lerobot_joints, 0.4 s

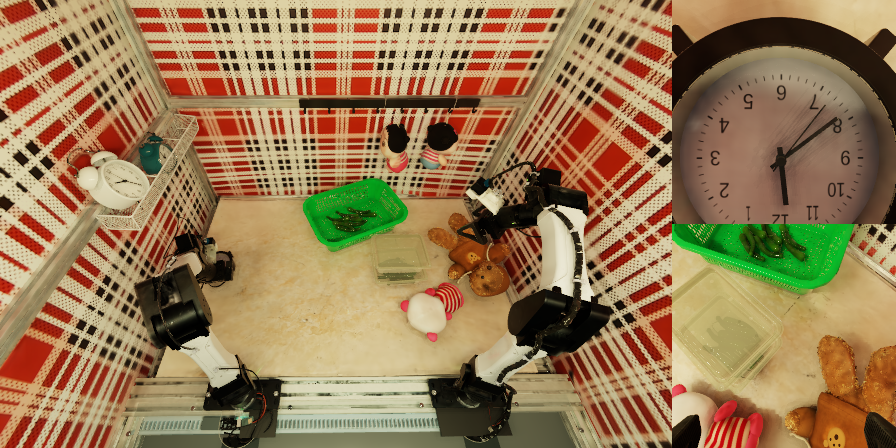R joints -20 97 109 -81 -36 -58, 372 -327 293, 46 48 -75, 71 -70 -1, 94. L joints 27 103 62 -28 8 17, 354 462 32, 38 2 -93, 13 -99 3, 91. Camera -118 59 880, 64 -1 -77, -1 -100 1
{"right_j1.pos": -19.9, "right_j2.pos": 97.4, "right_j3.pos": 108.7, "right_j4.pos": -81.1, "right_j5.pos": -36.4, "right_j6.pos": -57.8, "right_grip.pos": 99, "left_j1.pos": 26.9, "left_j2.pos": 103.4, "left_j3.pos": 61.5, "left_j4.pos": -27.7, "left_j5.pos": 8.0, "left_j6.pos": 17.3, "left_grip.pos": 95}

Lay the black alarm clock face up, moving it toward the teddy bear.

{"right_j1.pos": -19.9, "right_j2.pos": 97.4, "right_j3.pos": 108.7, "right_j4.pos": -81.1, "right_j5.pos": -36.4, "right_j6.pos": -57.8, "right_grip.pos": 100, "left_j1.pos": 26.7, "left_j2.pos": 99.9, "left_j3.pos": 63.2, "left_j4.pos": -30.9, "left_j5.pos": 8.4, "left_j6.pos": 17.3, "left_grip.pos": 85}
